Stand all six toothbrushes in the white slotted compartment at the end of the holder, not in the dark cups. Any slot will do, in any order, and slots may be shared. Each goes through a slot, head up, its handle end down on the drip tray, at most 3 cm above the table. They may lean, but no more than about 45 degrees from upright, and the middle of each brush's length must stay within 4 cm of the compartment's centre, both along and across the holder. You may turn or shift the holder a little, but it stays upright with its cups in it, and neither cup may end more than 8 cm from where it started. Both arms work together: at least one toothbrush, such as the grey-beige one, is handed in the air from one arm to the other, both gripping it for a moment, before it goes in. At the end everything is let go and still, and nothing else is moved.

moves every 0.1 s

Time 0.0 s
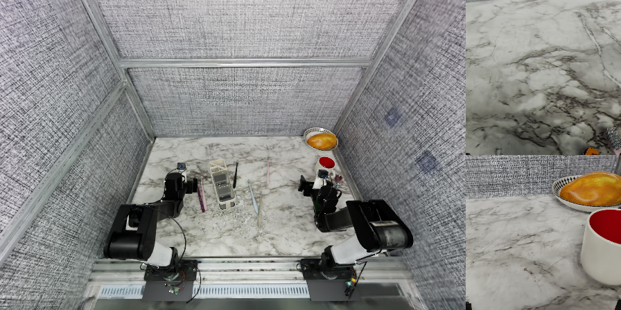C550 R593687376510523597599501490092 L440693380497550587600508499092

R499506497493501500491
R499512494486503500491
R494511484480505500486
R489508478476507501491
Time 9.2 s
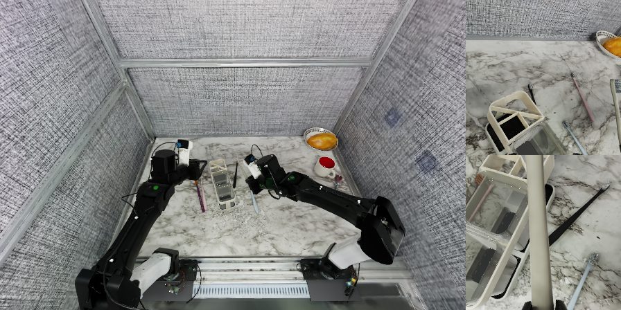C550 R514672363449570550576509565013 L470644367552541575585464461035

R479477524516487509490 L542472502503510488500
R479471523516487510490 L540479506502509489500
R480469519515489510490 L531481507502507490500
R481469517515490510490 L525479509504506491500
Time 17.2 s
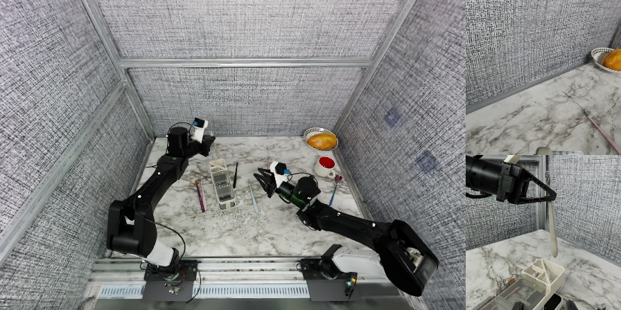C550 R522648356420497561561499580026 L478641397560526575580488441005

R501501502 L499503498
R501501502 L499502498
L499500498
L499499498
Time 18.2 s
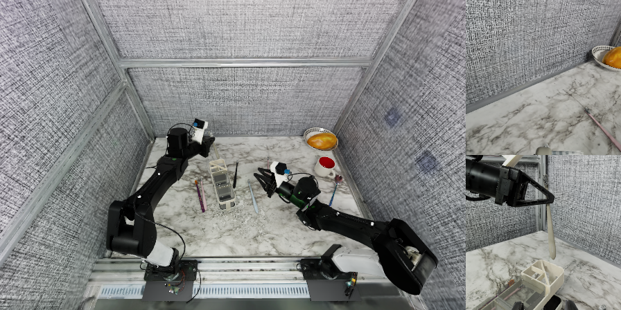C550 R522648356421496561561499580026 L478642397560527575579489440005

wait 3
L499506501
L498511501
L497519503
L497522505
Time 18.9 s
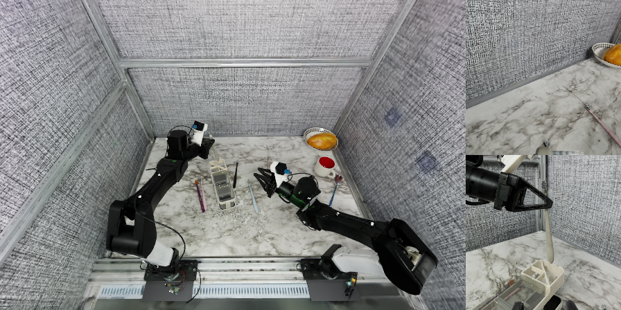C550 R522648356421496561561499580026 L477645396560527575579488440005

L498527506502501501496
L499532508
L499543508
L499548508
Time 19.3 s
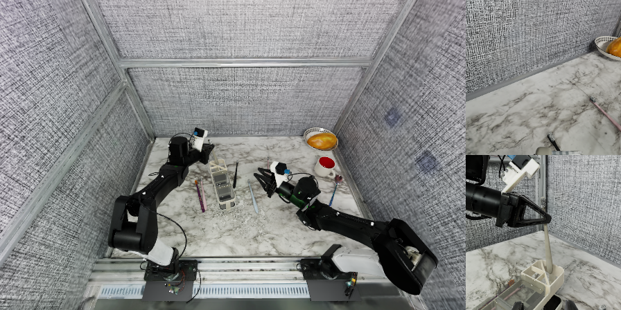C550 R522648356421496561561499580026 L476653396561527575579489440005

L499536506
L500532506501500501496
L500531506
L499534505500500501496
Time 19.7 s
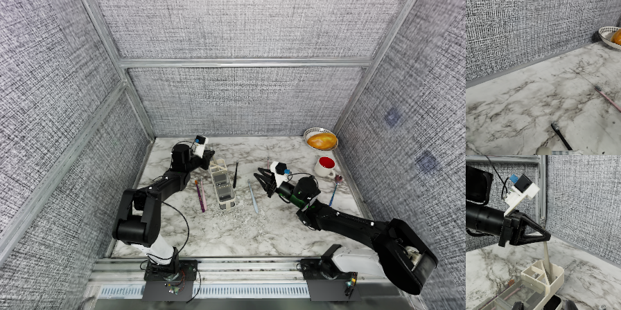C550 R522648356421496561561499580026 L476665397560528575579489440005

L498539503
L498531503497500501496
L499523502498500500496
L500515502498500500514
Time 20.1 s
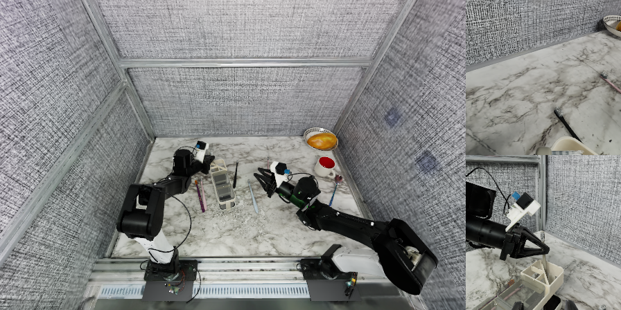C550 R522648356421496561561499580026 L475673397560530574579488440006

L501513502498500500514
L501511502498500500511
L501511502
L501512502
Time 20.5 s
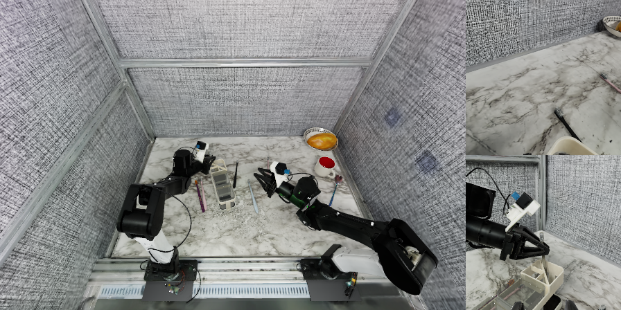C550 R522648356421496561561500580026 L475673397560530574579489440017

L501512502
L498506495497501500500
L495496487
L486494476494500501500
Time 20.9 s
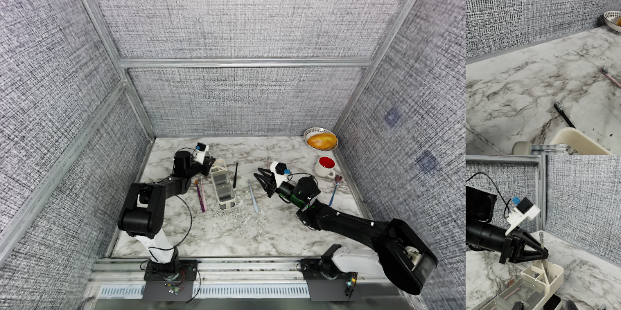C550 R522648356421496561561500580026 L474676395560532573579487441017

L479494467490498502500
L474488470485494504500
L474489473480490506500
L476494474475488507500
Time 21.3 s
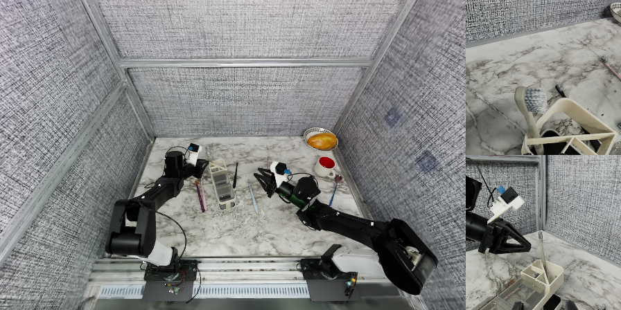C550 R522648356421496561561500580026 L467671388555542572583483447017

L475495473473486508500
L473499471472485508510
L472503468471485507510
L472513470470485507505
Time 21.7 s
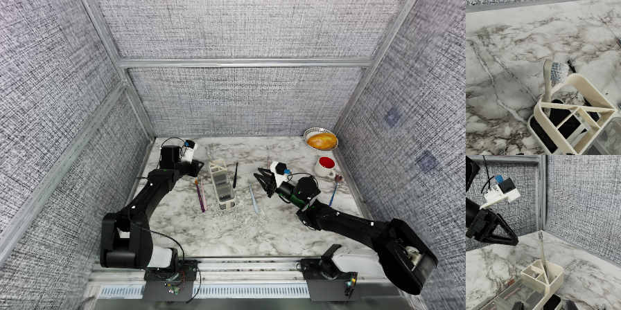C550 R522648356421496561561500580026 L460669382543561567590478462026

L472521471470485507500
L474524474470485507500
L475526477470484507500
L481527479470485507500
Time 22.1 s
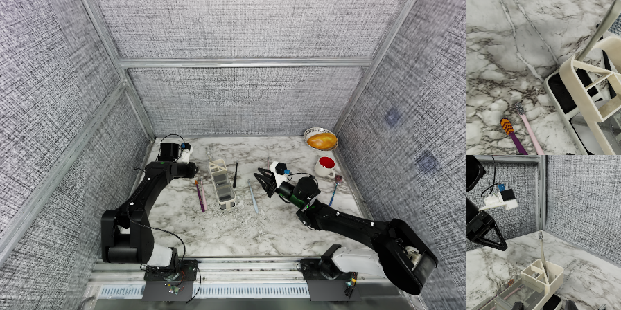C550 R522648356421496561561500580026 L454674377531579553595476479026

L486526480472486507500
L490527482473486507500
L491527485473486507500
L494527487473486507500
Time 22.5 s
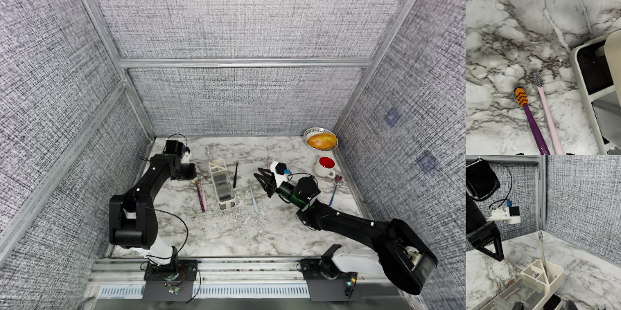C550 R522648356421496561561500580026 L451682375522590538597478495026

L494526488474487508500
L496526487474487508500
L497526486473487508500
L498526486473487508500
